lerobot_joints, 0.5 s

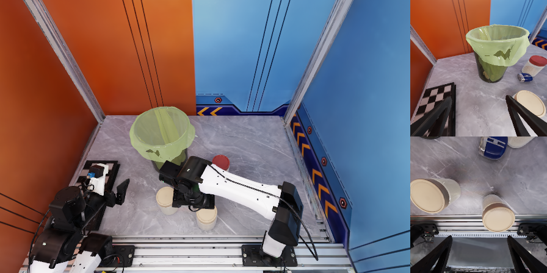R joints 65 97 91 -82 2 66, 138 -26 180, 5 2 -100, -4 -100 -2, 93. L joints -9 16 32 -36 4 5, 207 258 240, 91 -22 -35, -25 -97 -6, 93. Camera -117 -61 868, 64 -1 -77, 0 -100 0
{"right_j1.pos": 65.1, "right_j2.pos": 97.3, "right_j3.pos": 91.1, "right_j4.pos": -82.2, "right_j5.pos": 1.9, "right_j6.pos": 66.2, "right_grip.pos": 99, "left_j1.pos": -9.2, "left_j2.pos": 16.0, "left_j3.pos": 32.1, "left_j4.pos": -36.5, "left_j5.pos": 3.7, "left_j6.pos": 5.1, "left_grip.pos": 99}

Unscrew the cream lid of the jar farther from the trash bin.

{"right_j1.pos": 63.7, "right_j2.pos": 93.4, "right_j3.pos": 87.4, "right_j4.pos": -84.9, "right_j5.pos": 0.0, "right_j6.pos": 73.1, "right_grip.pos": 100, "left_j1.pos": -9.2, "left_j2.pos": 16.0, "left_j3.pos": 32.1, "left_j4.pos": -36.5, "left_j5.pos": 3.7, "left_j6.pos": 5.1, "left_grip.pos": 100}
